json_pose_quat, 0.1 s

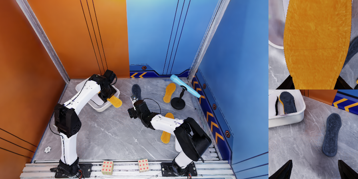R 364 -60 115, 76 30 -57, 44 -89 11, 82. L 417 121 166, 29 0 -96, 70 -68 22, 62. Camera -129 -56 878, 65 0 -76, -1 -100 -1
{"right": {"position": [0.364, -0.060, 0.115], "rotation": [0.055, -0.857, -0.225, -0.460], "gripper": 0.082}, "left": {"position": [0.417, 0.121, 0.166], "rotation": [0.060, 0.907, 0.394, 0.136], "gripper": 0.062}}

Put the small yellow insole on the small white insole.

{"right": {"position": [0.426, -0.088, 0.068], "rotation": [0.032, -0.913, -0.105, -0.392], "gripper": 0.083}, "left": {"position": [0.456, 0.177, 0.147], "rotation": [0.031, 0.916, 0.379, 0.129], "gripper": 0.040}}
